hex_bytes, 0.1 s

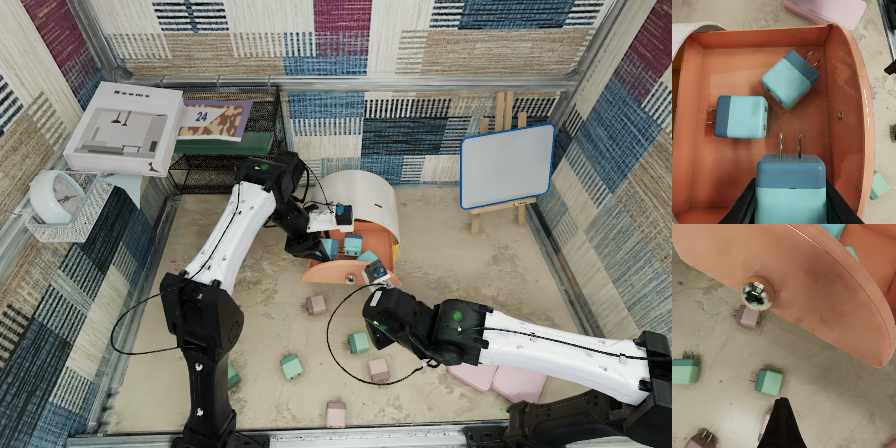R 84 689 337, -30 73 62, 89 -1 45, 0. L -21 652 462, 56 82 -6, -9 -1 -100, 41. Camera 885, 0 77 63, 100 0 0

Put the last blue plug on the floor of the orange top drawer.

800800800800800800FFF8007F980980B800808A98
